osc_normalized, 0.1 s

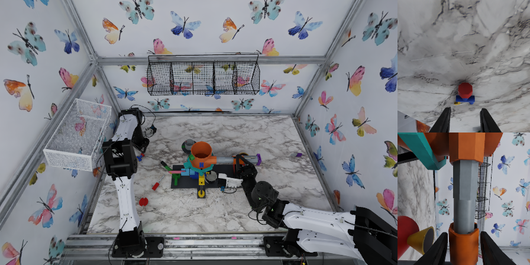R 270 -100 227, 97 25 -2, 2 1 100, 46. L 442 368 58, -7 5 -100, -62 -78 0, 37. Camera -114 60 881, 63 0 -77, -1 -100 0

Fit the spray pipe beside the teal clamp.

[0.001, -0.010, -0.006, 0.000, 0.000, -0.007, 0.00, 0.007, 0.003, -0.013, 0.002, -0.007, -0.003, 0.20]
